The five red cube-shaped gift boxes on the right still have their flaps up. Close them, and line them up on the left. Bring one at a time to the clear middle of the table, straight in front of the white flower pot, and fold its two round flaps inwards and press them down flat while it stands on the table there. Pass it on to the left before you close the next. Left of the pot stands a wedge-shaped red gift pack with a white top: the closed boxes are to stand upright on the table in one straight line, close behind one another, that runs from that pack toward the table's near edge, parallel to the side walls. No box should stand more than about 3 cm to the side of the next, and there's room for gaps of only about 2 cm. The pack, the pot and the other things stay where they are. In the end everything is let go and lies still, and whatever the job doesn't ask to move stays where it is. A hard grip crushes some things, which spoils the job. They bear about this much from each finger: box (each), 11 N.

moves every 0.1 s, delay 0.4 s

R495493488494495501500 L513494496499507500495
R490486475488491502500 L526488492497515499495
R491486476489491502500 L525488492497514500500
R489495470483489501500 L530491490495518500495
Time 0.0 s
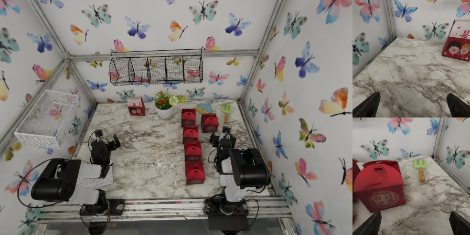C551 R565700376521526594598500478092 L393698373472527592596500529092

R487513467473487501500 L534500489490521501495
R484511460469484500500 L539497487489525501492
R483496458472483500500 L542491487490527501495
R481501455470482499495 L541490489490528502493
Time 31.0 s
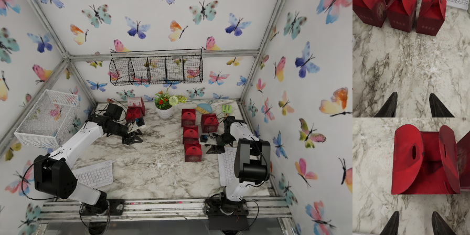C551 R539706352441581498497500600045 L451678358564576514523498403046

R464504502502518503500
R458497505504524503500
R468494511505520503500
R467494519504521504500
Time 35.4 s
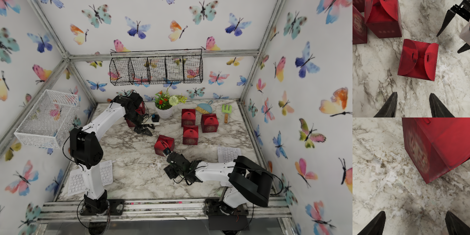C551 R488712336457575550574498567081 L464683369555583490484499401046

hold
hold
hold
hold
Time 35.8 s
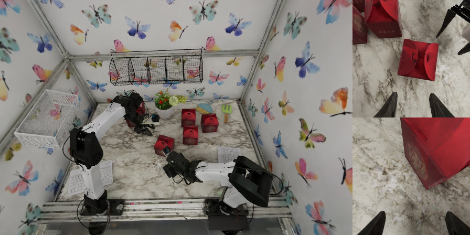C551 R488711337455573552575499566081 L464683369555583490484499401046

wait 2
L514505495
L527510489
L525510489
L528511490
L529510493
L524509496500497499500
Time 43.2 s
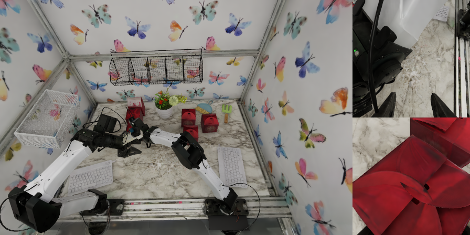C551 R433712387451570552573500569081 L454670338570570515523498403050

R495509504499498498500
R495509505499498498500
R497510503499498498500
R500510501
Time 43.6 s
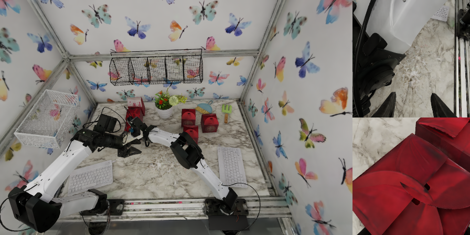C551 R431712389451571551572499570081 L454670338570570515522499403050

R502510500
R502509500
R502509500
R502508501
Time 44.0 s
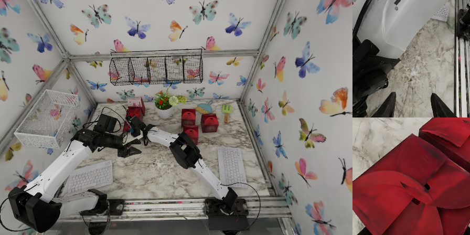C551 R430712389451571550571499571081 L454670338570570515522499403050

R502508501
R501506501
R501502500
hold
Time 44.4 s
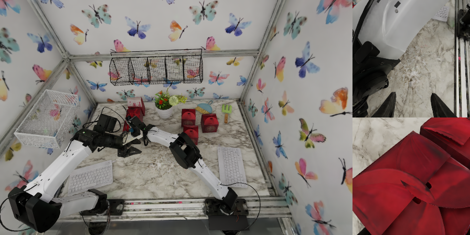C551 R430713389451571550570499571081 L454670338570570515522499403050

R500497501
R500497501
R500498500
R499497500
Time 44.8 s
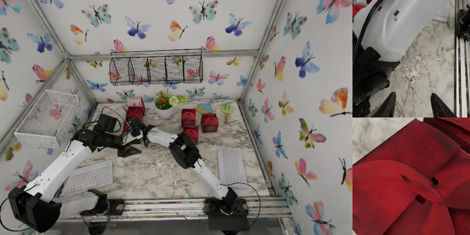C551 R430715389451572549570499572081 L454670338570570515522499403050

R500498500
R500498501
R500498501
R499497500
R512494493500499500500
R525490487500498499500
R531487484
R532468494503497502500
R532455504506496504500
R537455506506495503500
R529465505505496502500
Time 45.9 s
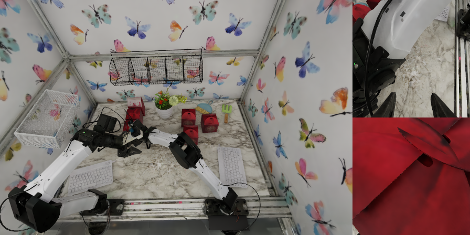C551 R437720383455578544568498573081 L454670339570570515523499403050

R530471501504495501494
R532475498503493500494
R540476495503493498500
R532475499503494500500
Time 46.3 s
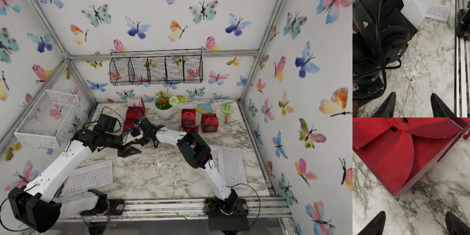C551 R449709384453576545566496575080 L454670339570570515523499403050

R533474498504494500500
R535477495503493499500
R542479493503492498500
R533480495502494499500
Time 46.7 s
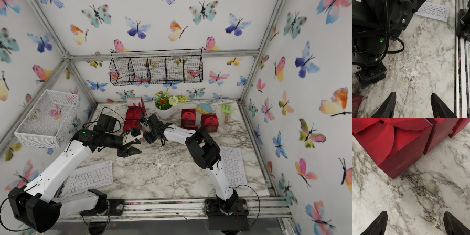C551 R458705384452576544562494578076 L454670339570570515523499403050

R534479495503493499493
R535481492502492498493
R543483490502491497500
R535485492501493498500
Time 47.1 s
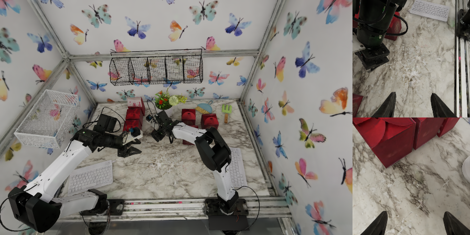C551 R469700384451575544558491581076 L454670339570570515523499403050

R535485490502492498500
R535486488502491498500
R543487487501490497500
R535487490501492498500
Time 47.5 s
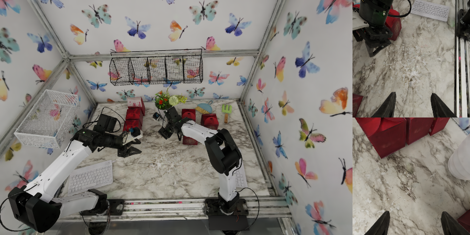C551 R480694384450575543554488583070 L454670339570570515523499403050

R534488489501491498492
R535491485501490497492
R542491484500489496495
R534492486500491497500
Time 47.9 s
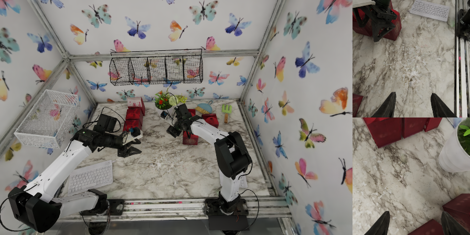C551 R492690384449575543549484586070 L454670339570570515523499403050

R533492486501490497495
R534494484501488496495
R541493484501488496500
R534494485501490497500
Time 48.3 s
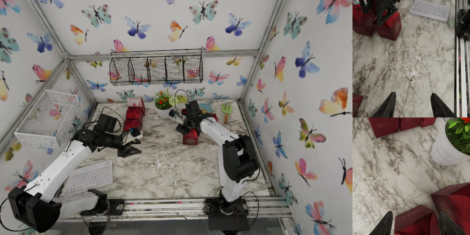C551 R504686383449575542543480588062 L454670339570570515523499403050

R532496485501489496494
R532498485502487495494
R537499486502486495500
R532497488502488496500
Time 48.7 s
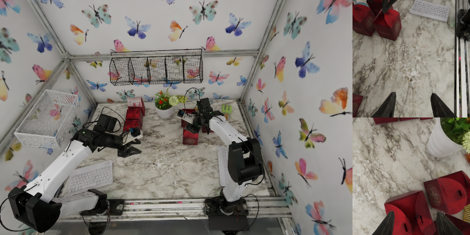C551 R516685383450577540535476590057 L454670339570570515523499403050

R524499490503488497493
R516503491503488498493
R515506492503489498500
R513508493501491499500
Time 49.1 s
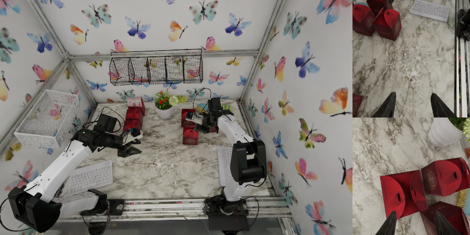C551 R528686382452579537526473593052 L454670339570570515523499403050

R510511492500492499500
R507512492498493500500
R506513491497494500500
R506513491497495501500
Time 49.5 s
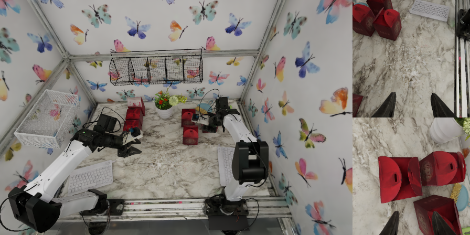C551 R534686382452579538515465593045 L454670339570570515523499403050

R506512491497496501500
R506513491497496501500
R503513490496497502500
R500512490495498502500
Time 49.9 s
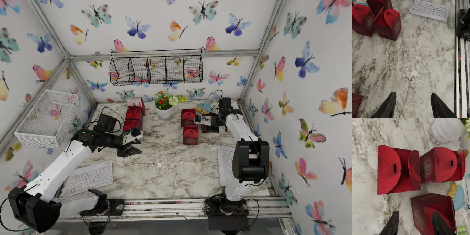C551 R537687382452579537510463592045 L454670339570570515523499403050

R499511490495498503500
R498509490495499503500
R498509490495499503500
R498509490495500503500
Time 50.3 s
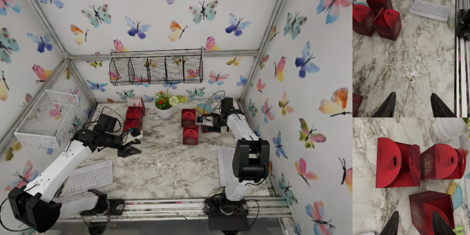C551 R539688383452579537507461592045 L454670339570570515523499403050

R499508491495500502500
R499505494496500502500
R500502497
R500501498
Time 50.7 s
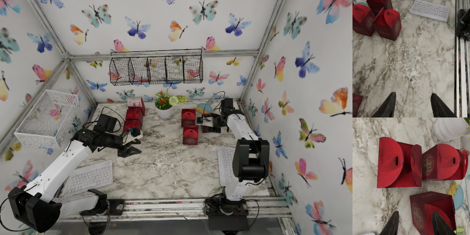C551 R538689381451579535507463593045 L454670339570570515523499403050

hold
hold
hold
hold
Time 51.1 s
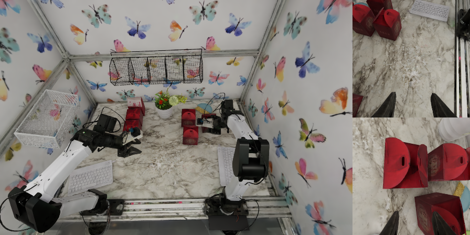C551 R538690380449580533507466594045 L454670339570570515523499403050

R498514502
R496529503
R495535504
R494538507
R494537511504501499500
R488530511505501499500
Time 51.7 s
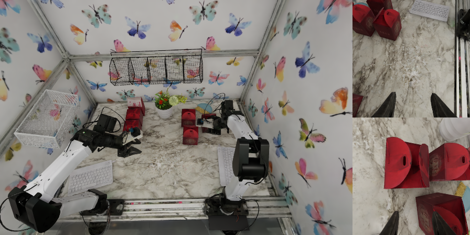C551 R538694379449580532507467594045 L454670339570570515523499403050

R483524512505500499500
R478511514504499499500
R476504515503498499500
R469501516500493498500
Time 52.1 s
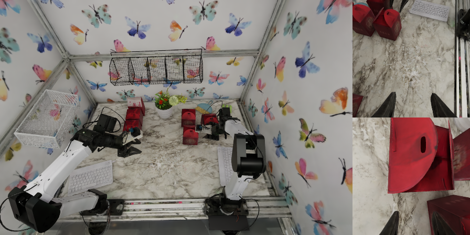C551 R537708378449581530508470595045 L454670339570570515523499403050

R463497518499489498500
R458496517497486498500
R456498509495484498500
R465500503494486498500
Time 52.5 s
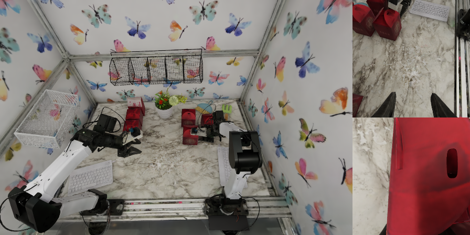C551 R527711381446580526502470595045 L454670339570570515523499403050

R464500497492486498500
R461500494491486498500
R464499493492487499500
R461499489490489499500
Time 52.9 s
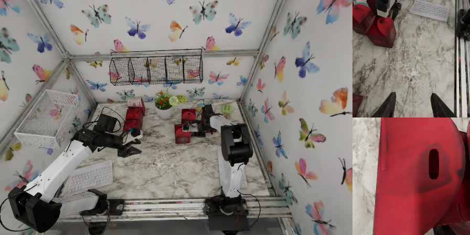C551 R516711386444581517489472595045 L454670339570570515523499403050

R460500485487491499500
R468499488490494499500
R472500486490496500500 L504505514500498502500
R477500485490498499500 L509509528499497505500
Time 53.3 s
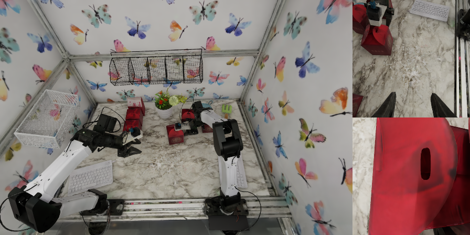C551 R505711386444583504477480595045 L454670339570570515523499403050

R479499490492499500500 L510511534499496506500
R478499491493500500500 L512514540498495507500
R479499490493500500500 L512515540499494507500
R481499492494500500500 L512513538499494506500
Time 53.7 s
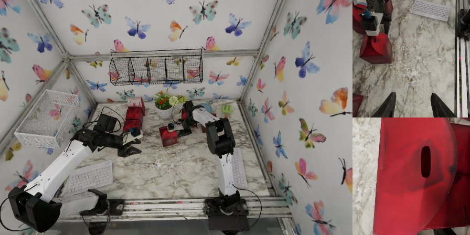C551 R495711384444583493470488595045 L455671343568572516524499403050

R496499498496500500500 L512516539499494506500
R511500502497501500500 L512517540499494506500
R517499504 L512516538499494506500
R527501499497500502500 L512517539499494506500
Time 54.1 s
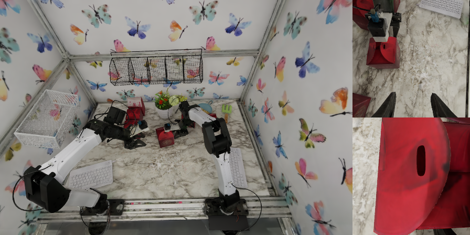C551 R490711382444582489470492595045 L458674353563576516527499404050

R532502493496499504500 L512516538499494506500
R532503486495498506500 L511516537499494505500
R520499487497497505500 L507514525498495504500
R513492487499497506500 L503511513498497503500
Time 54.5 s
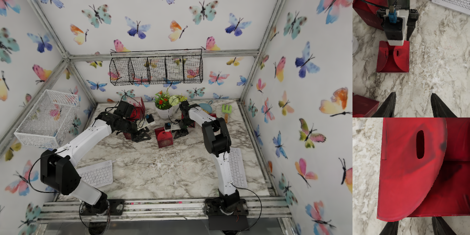C551 R494711383444582488471494596045 L462678364558580518531499405050

R508489487500497507500 L501507505499498502500
R509489486499498507500 L501506502
R510488490500498506500 L501507501
R509487492501499505500 L501507502
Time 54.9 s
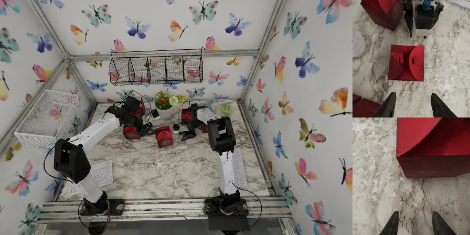C551 R504716380441579483472500596045 L464681372554582520535500406050

R506486491501498505500 L501507502
R505487491501498504500 L501506502
R505487492501499504500 L501503501
R507488491500499504500
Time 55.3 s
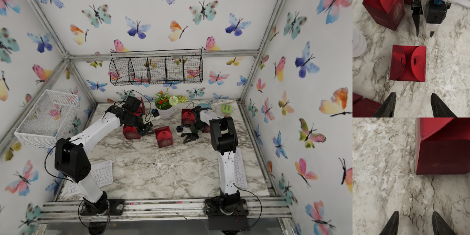C551 R507717376437575480471501596045 L464681373553582520535500406050

R505488493501499503500
R503487495
R500487496
R499486497
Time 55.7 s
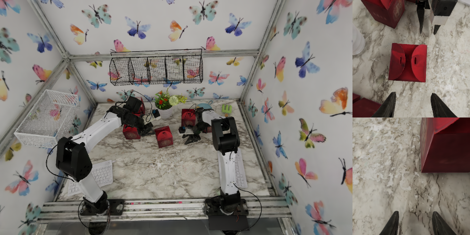C551 R509717374435573479470502595045 L464683373552583519536499407050

R499487497
R500487497
R500489497
R500493498
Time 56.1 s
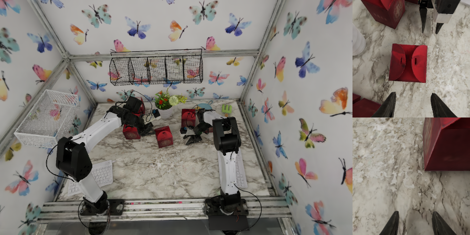C551 R510717374434572478470501595045 L465682373552583520536500407050

R500499498
R500502498
R500502499
hold
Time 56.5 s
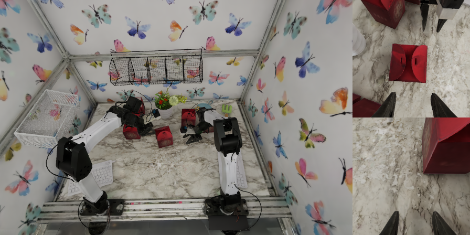C551 R510713373434572480469499595045 L465682373552583520536500407050

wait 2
L511505507
L522510514
L532514521
L533514524
L522508518
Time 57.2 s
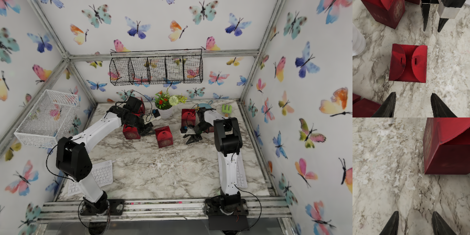C551 R510713373434572479469499595045 L466683374552583519535499406050

L512512512501498499489
L506516506501498499489
L504522505500498500494
L502524502
